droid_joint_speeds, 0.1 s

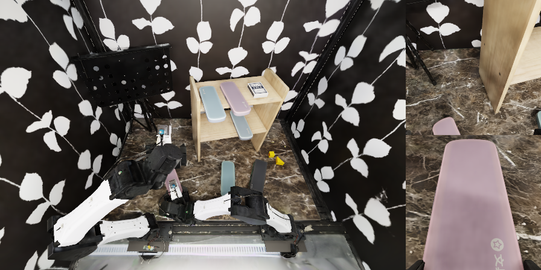R joints 84 134 87 -1 51 41, 188 210 38, 82 33 -47, 37 -93 -1, 74. L joints -58 57 85 -67 -48 -31, 215 188 389, 90 -7 -44, -7 -100 1, 88. Camera -138 79 887, 64 -2 -77, -1 -100 1

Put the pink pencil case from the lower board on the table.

[0.01, 0.03, -0.01, 0.06, 0.04, 0.02, 0.65, 0.00, 0.00, 0.00, 0.00, 0.00, 0.00, 0.07]
